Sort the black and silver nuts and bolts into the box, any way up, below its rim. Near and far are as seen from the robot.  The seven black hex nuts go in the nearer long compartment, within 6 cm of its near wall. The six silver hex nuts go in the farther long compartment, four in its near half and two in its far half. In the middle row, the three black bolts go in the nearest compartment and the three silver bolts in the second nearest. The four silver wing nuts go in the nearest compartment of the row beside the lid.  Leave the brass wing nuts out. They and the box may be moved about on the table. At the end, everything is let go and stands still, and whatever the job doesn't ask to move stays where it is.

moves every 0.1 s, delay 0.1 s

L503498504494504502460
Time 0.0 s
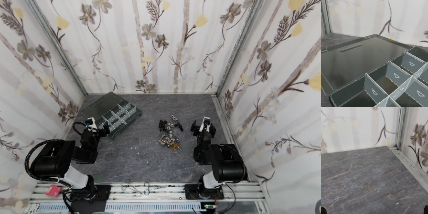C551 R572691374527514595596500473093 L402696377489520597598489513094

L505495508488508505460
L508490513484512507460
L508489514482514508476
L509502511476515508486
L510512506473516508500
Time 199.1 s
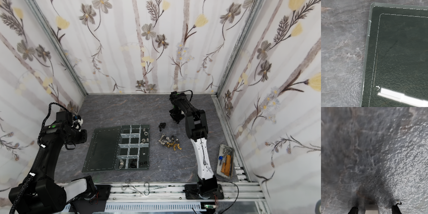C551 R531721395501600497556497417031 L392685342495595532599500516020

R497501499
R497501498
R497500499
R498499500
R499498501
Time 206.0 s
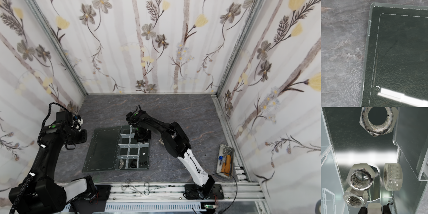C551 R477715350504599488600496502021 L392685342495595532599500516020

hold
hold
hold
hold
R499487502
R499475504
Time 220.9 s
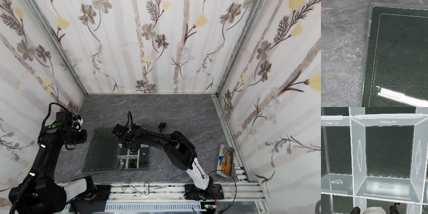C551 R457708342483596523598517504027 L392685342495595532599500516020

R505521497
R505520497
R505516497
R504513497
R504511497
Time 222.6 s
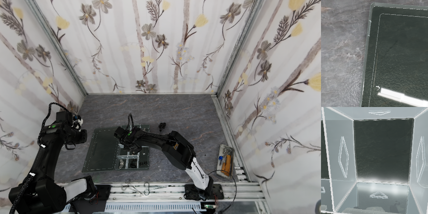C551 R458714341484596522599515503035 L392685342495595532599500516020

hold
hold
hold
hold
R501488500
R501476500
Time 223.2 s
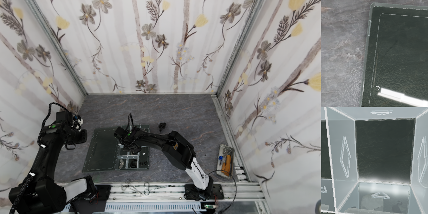C551 R459714341485597521599515503032 L392685342495595532599500516020

R500462501
R499452502
R509456509500502501500
R519462514499505501500
R529470521497508501500
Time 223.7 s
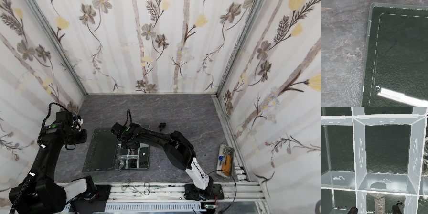C551 R459704342486597521599513502032 L392685342495595532599500516020

R533473529496512502500
R532476531495514503500
R530478529494514504500
R529481526494515505500
R529484526493516504500
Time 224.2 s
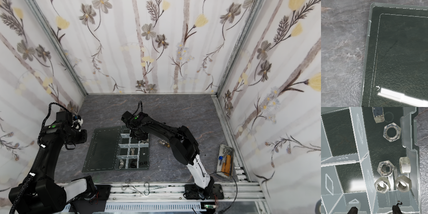C551 R473700355492598517598511483032 L392685342495595532599500516020

R529487526493518504500
R528489527493519504500
R528497526492519502500
R529503525490519501500
R529508525490520500500
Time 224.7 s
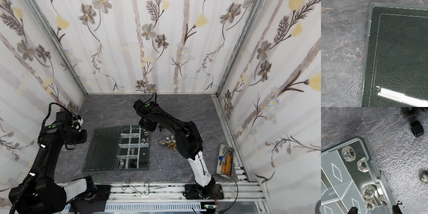C551 R484697366493599514591512461032 L392685342495595532599500516020

R530509524490520499500
R530509524491519499500
R530508524491519499500
R530509523492518499500
R529510522492517499500
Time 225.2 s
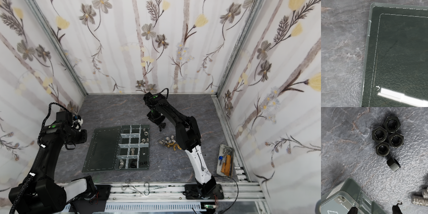C551 R497701380497600507577507437032 L392685342495595532599500516020

R521508512493512499500
R517508509494510500500
R515507507494509500500
R514507509495508500500
R512506508496507500500
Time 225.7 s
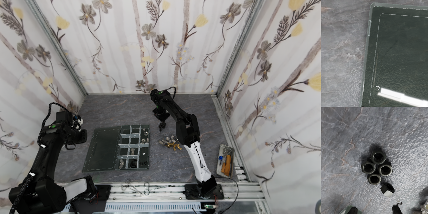C551 R504704386500600503569503427032 L392685342495595532599500516020

R511508504495506500500
R509508502496505500500
R507508503496504500500
R507508503497504500500
R507509504497504501500
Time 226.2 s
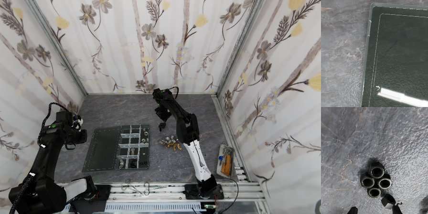C551 R507706389501600501564500423032 L392685342495595532599500516020

R508508503497504501500
R507509504497504501500
R505508502497503501500
R503506501498502501500
R501503501
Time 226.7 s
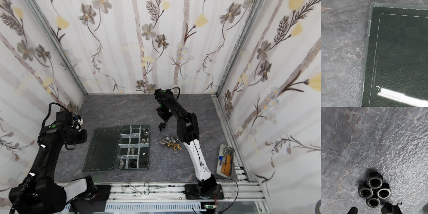C551 R509709390502600499562499421032 L392685342495595532599500516020

hold
hold
hold
hold
hold
hold
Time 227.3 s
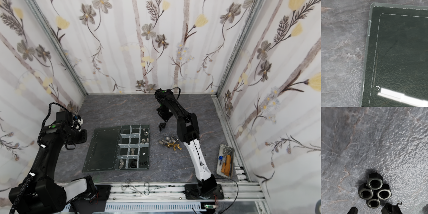C551 R510709390501600499561499421032 L392685342495595532599500516020

hold
hold
hold
hold
hold
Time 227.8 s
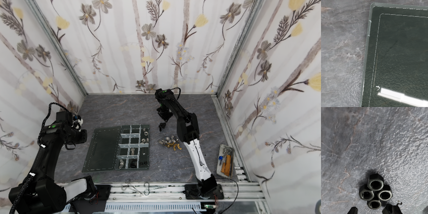C551 R510709390500600499561499421032 L392685342495595532599500516020

hold
R500510499499501499511
R500518499499502499511
R500522498499503499506
R500525498
R499521501
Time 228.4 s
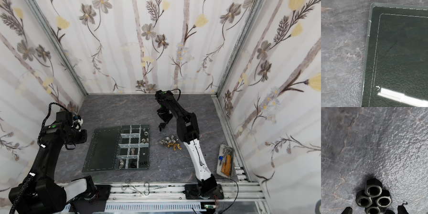C551 R510714389501600496559496419042 L392685342495595532599500516020

R498515503
R498513502
R498513501
R499513500
R499512500
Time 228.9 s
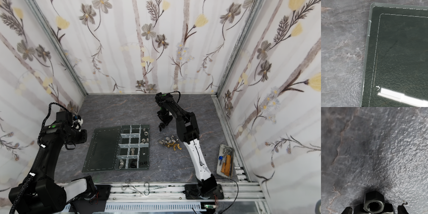C551 R510718390501600497558498419042 L392685342495595532599500516020

R499512499
R499512499
R499510499
R499508498
R499507498
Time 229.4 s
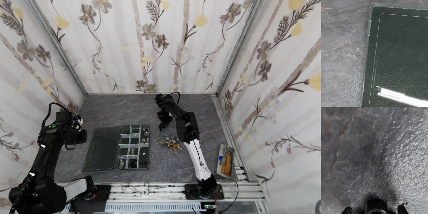C551 R510720390500600498558498419042 L392685342495595532599500516020

R500506498
R500505498
R500506497
R500505497
R500503498
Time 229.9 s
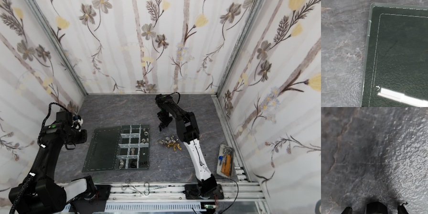C551 R510722390501600497558497419042 L392685342495595532599500516020

hold
hold
hold
hold
R501499500501500500460
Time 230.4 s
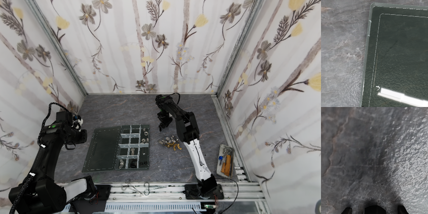C551 R510722390501600498558498419042 L392685342495595532599500516020

R501499500501500500460
R501499500500500500479
R501498499500499500479
R501498499500499500479
R501499499
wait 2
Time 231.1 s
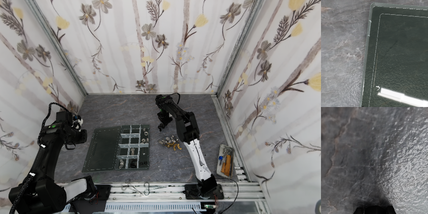C551 R510722390500600499558499419021 L392685342495595532599500516020

hold
hold
hold
hold
hold
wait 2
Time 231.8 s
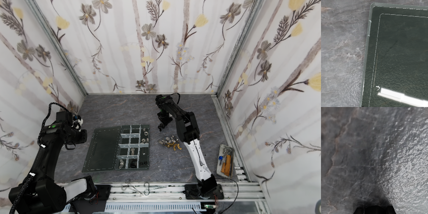C551 R510722390500600499559499419021 L392685342495595532599500516020

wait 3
R500487498
R499475498
R496464492499496500490
R491454491501491502490
R487456484502484504490
R483458478501478505490
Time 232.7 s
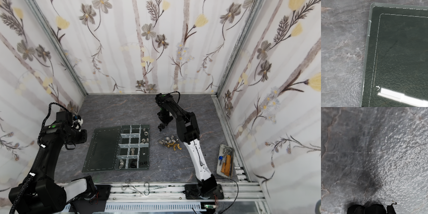C551 R511717387502600494562494422021 L392685342495595532599500516020

R480462476501474507490
R480470476500473507490
R482478476500472507490
R482481477500472508490
R482481478501472509490
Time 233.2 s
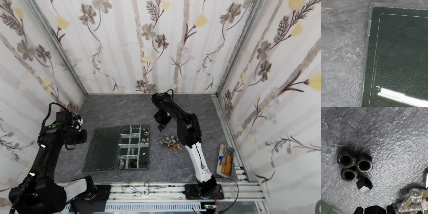C551 R505707375500600490585495448021 L392685342495595532599500516020

R480480481501472510490
R480480482502472510490
R479482482502472510490
R480484481502471510490
R480484482502471511490
